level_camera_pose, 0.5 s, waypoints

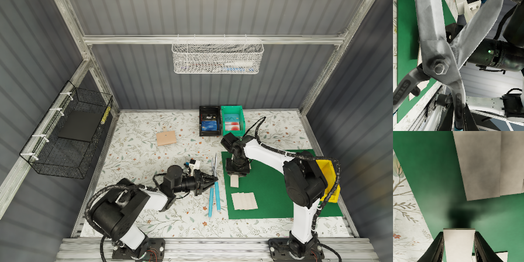R 163 864 410, -2 100 -2, 99 1 -12, 35. L 59 772 340, 97 16 20, 12 -97 20, 13. Camera 900, -2 79 61, 100 2 0
R541716352498600498599501488035 L515693335597516520512403520013

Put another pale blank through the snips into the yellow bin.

R541702363486599507575515435024 L515693335597516520512403520000
